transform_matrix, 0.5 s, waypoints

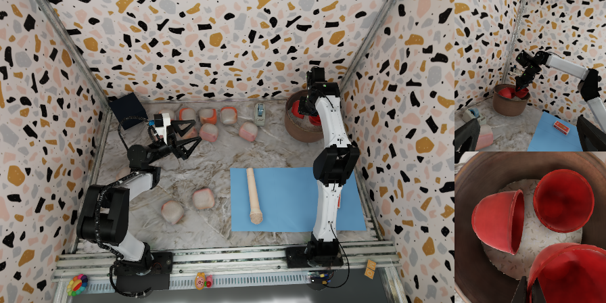R 543 -356 163, 37 -22 -90, -30 -95 11, 6. L 364 104 308, 34 -90 26, -91 -25 32, 94. Camera -89 21 978, 49 -3 -87, -4 -100 1
right matrix: 0.880 -0.302 0.365 0.543 -0.234 -0.947 -0.220 -0.356 0.413 0.109 -0.904 0.163; gripper: 0.006
left matrix: 0.225 -0.912 0.344 0.364 0.347 -0.255 -0.903 0.104 0.911 0.322 0.259 0.308; gripper: 0.094

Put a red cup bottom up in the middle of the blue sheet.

right matrix: 0.837 -0.267 0.478 0.534 -0.271 -0.961 -0.061 -0.329 0.475 -0.079 -0.876 0.230; gripper: 0.000
left matrix: 0.101 -0.931 0.351 0.394 0.387 -0.289 -0.876 0.047 0.916 0.224 0.332 0.307
